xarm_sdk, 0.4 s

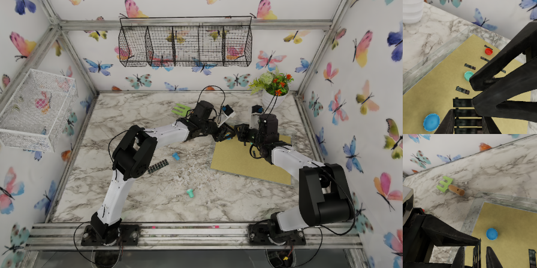R 392 -189 143, 74 44 -51, 20 -87 -46, 22. L 393 -160 112, 13 -87 -47, -92 -28 26, 31. Camera -142 -29 878, 57 0 -82, 0 -100 0
right.set_servo_cartesian([392.1, -188.9, 142.7, -137.8, -46.9, -20.4])
right.set_gripper_position(204)
left.set_servo_cartesian([393.1, -159.7, 111.5, 150.8, -57.5, -47.8])
left.set_gripper_position(284)

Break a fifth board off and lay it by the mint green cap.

right.set_servo_cartesian([387.0, -191.1, 132.2, -139.3, -45.6, -19.4])
right.set_gripper_position(198)
left.set_servo_cartesian([395.0, -157.8, 112.0, 151.0, -57.4, -47.6])
left.set_gripper_position(184)
